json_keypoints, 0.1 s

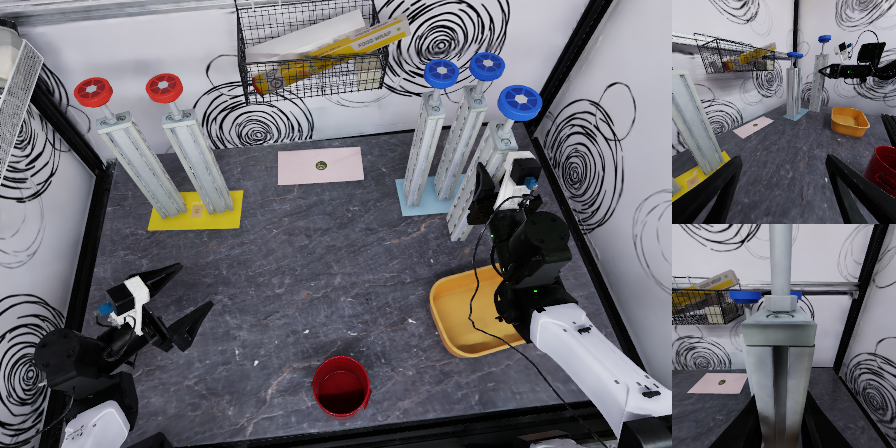R 444 -255 297, 100 6 3, 6 -100 0, 30. L 265 249 227, 67 -74 3, -74 -67 -1, 89. Camera 15 4 865, 50 1 -87, -1 -100 -1
{"right": {"points": [324.4, -262.2, 293.3, 442.6, -229.7, 296.8, 445.7, -280.0, 296.6]}, "left": {"points": [184.6, 338.0, 224.3, 224.9, 212.6, 226.9, 305.6, 285.8, 227.8]}}

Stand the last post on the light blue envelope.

{"right": {"points": [355.1, -289.0, 303.6, 472.4, -261.8, 315.7, 475.4, -293.1, 316.0]}, "left": {"points": [184.5, 338.0, 224.5, 224.7, 212.5, 227.0, 305.4, 285.7, 228.0]}}
